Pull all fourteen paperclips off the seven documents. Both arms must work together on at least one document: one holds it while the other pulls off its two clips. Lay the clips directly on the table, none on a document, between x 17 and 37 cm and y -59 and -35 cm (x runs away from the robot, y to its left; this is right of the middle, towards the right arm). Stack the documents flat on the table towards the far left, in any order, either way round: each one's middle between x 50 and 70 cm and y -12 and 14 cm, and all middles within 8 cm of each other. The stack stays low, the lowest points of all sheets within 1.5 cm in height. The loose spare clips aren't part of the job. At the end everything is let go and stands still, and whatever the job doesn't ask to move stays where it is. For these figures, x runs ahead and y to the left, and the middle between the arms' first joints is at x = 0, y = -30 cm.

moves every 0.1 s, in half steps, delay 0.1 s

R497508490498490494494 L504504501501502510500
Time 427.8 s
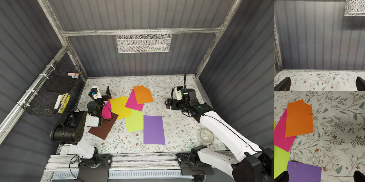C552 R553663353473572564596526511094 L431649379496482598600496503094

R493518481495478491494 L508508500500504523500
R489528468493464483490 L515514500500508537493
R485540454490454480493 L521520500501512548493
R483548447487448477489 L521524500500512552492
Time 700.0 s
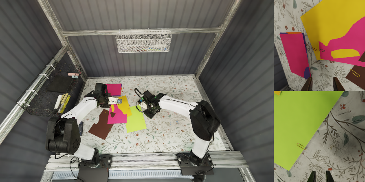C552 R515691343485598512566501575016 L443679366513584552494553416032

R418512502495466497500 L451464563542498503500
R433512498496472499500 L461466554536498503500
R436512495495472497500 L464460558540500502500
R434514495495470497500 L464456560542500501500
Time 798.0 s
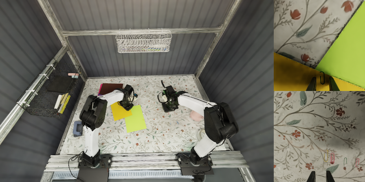C552 R550693354494598520597501525017 L476703363508599512573502431020

L499520496
L499520498
L499520496
L498520494
L496520495
L496520495
L496518495
L496518495
L496518495
L496518495
L496520495
L496524495
L496524495496502501495
L496522495496502501495
L498522492496500501493
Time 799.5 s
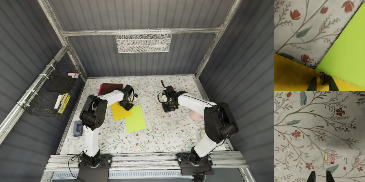C552 R550693354494598520597501525017 L476704363508599512573503431017

L498524492494500502494
L498524492494500502495
L497522490
L495524491
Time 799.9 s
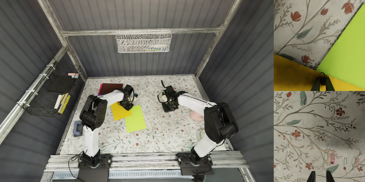C552 R550693354494598520597501525017 L476704363508599513572503431009

L495522491
L495522491
L495522491494500502495
L495520491494500502495
L493522491494500502495
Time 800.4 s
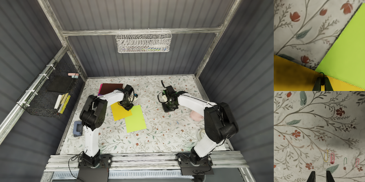C552 R550693354494598520597501525017 L477704363508599513572503431006

L493520491494500502495
L493522491494500502495
L493522491494500502506
L493522491
L493522491
L493522491
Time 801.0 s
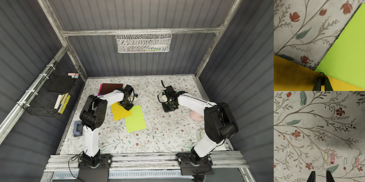C552 R550693354494598520597501525017 L477704363509599513572503431006

L493522491
L493522491
L493522491494500502500
L493522491494500502500
L493522491494500502500
L493522491494500502500
L493506491
L493492491495500504500
L495466491
L500440494
L506422492496502501500
L512408492500504500500
L519424486502514499500
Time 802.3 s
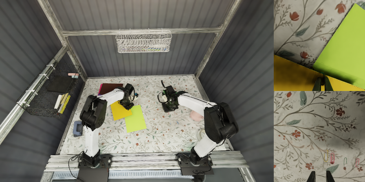C552 R550693354494598520597501525017 L477700363507599510572502430006

L526438480502524499500
L530448479503532497500
L535448484507534496500
L536456488507534494500
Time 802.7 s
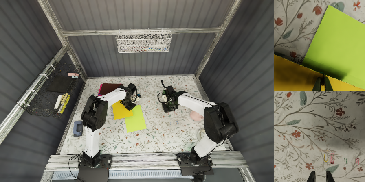C552 R550693354494598520597501525017 L481698359506600507563501422006

L537462490507534494500
L530478496506524492500
L523490500506514492500
L516492504506506492500
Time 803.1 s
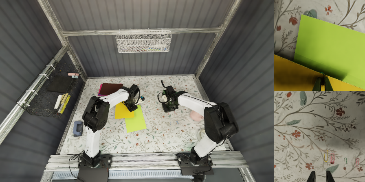C552 R550693354494598520597501525017 L485698356508600506551502414006

L509502502505502495500
L509504504503502495500
L509504504
L509504504
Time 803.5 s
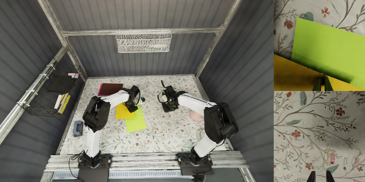C552 R550693354494598520597501525017 L486700356509599507549502413006

L507500502
L507498502
L507500504
L507502502
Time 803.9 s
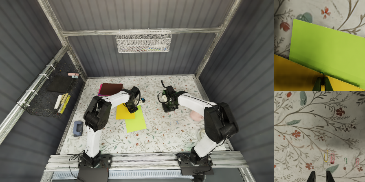C552 R550693354494598520597501525017 L486703356509599507549502413006

L507500502
L505494503
L505494503
L506494500
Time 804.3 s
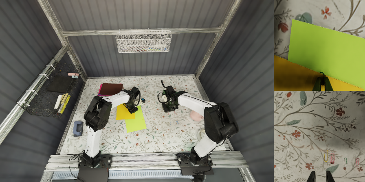C552 R550693354494598520597501525017 L487704356509599508549502413006

L504494501
L504494501
L504494501
L504494501
L504494499
L504494499
L504494499
L504494499
L504496499
L504496499
L502496499
L502496499
L502496499499500498514
L502496499499500498511
L499496502502500499507
L495496505
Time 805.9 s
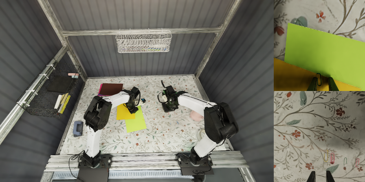C552 R550693354494598520597501525017 L488704356512599506549500413018

L495496505
L496496507
L495496505
L495496505
R486500502500488500500 L495466504
R471500502500478500500 L496436499
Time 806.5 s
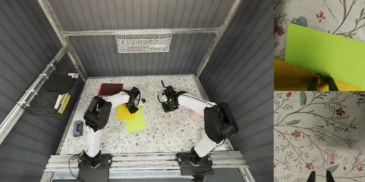C552 R550693354494598520597501526017 L488703356512599507549500413018

R472500504500478500500 L498436499
R454496506501466502500 L485426504509502504500
R443490511503458503500 L468430505514506506500
R431488513503448503500 L442448516522510513506
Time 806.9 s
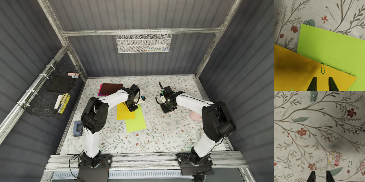C552 R547694353493598518593500536017 L487695357512599511548504412018

R427490507501444504500 L426466526531514516506
R447492504501458502500 L437488526525510514500
R449492502501456502500 L436494538529512515500
R446492500501454502500 L437490550535516513500
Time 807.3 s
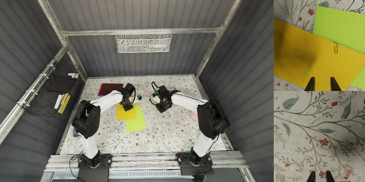C552 R538694355488598516582500557017 L478690358506597522542517411023

R453492503501462502500 L451488542530512510500
R447492502499458502500 L445478550536514511507
R444492501499454502500 L444476559542516509507
R452492501499462502500 L454482544533514507500
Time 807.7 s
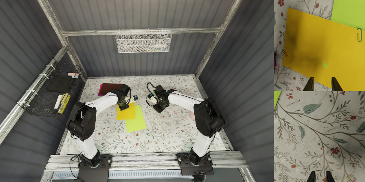C552 R532694355486598514570500571017 L469691363503594535535532412028

R448492498499458502500 L444480555536514511500
R445492496499454502500 L446476560542516511500
R454492498499462502500 L459480547534514509500
R447494496499458502500 L448476554538514510506
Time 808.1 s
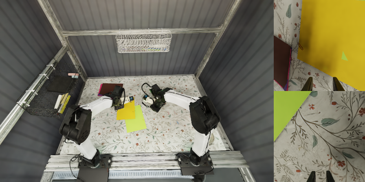C552 R525693356483598511555500584017 L459691367502588548527546415030

R445494494497454503500 L447470564542516511506
R453494496497462503500 L456474551535514507500
R448496493497458503500 L451472555539514508500
R447494490496454501500 L450466561544518509500
